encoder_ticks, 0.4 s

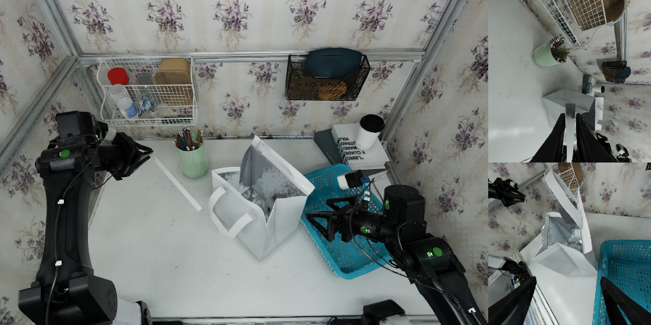R joints 10 44 50 -37 -35 5, 218 -159 283, 58 70 -40, 61 -71 -35, 88. L joints 13 83 95 -61 39 -38, 359 283 341, 66 -48 -58, 28 -57 78, 13. Camera -145 35 886, 65 -1 -76, -1 -100 0
2165,2547,2617,1627,1652,2102,88,2195,2997,3131,1356,2490,1612,13

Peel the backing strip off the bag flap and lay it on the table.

2165,2547,2617,1627,1652,2102,88,2313,2994,3130,1240,2555,1803,9
